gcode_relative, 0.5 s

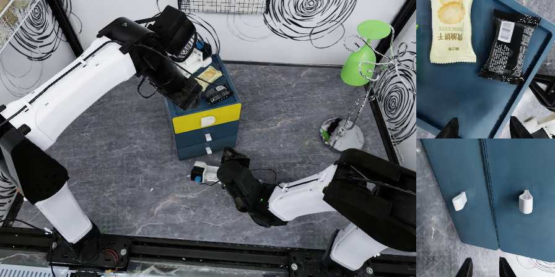R 271 -36 89, 89 25 -38, 40 -3 91, 26. L 326 74 257, 30 -28 -91, -63 -78 3, 52. Camera -117 -7 763, 54 4 -84, 7 -100 0

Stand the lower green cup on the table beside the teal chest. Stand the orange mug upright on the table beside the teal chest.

T1 G91 G1 X14.8 Y-42.5 Z20.3 A8.4 B-2.3 C-9.3 S26.0
T2 G91 G1 X-33.2 Y56.4 Z-7.4 A1.1 B2.8 C8.1 S53.6
